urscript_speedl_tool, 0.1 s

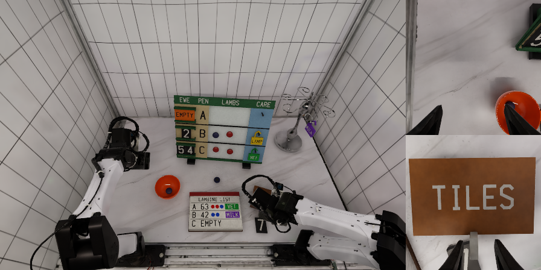R 270 836 289, 15 93 34, 95 -3 -32, 38. L -272 710 458, 0 87 50, 100 0 0, 76. Camera 885, 0 76 65, 100 1 0

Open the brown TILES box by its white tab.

speedl(in_tool([0.000, 0.000, 0.000, -0.02, 0.03, 0.00]), a=5) # right
rq_move(189) # right
speedl(in_tool([0.000, 0.000, 0.000, 0.00, 0.00, 0.00]), a=5) # left
rq_move(49) # left
